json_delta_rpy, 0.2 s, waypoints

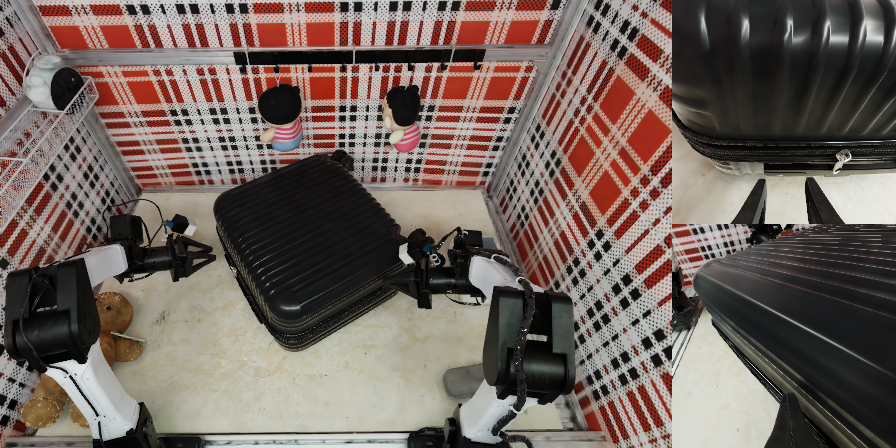R 307 -182 164, 16 94 -30, 97 -20 -10, 0. L 413 245 126, 39 -83 -40, -88 -46 11, 27. Camera -122 -67 885, 64 0 -77, -1 -100 -1

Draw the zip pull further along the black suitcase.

{"right": {"position": {"x": -0.1, "y": 0.2, "z": -0.1}, "rotation": {"roll": 0.0, "pitch": 0.2, "yaw": 0.0}}, "left": {"position": {"x": -10.6, "y": -8.0, "z": -7.8}, "rotation": {"roll": 2.5, "pitch": -3.1, "yaw": 3.5}}}
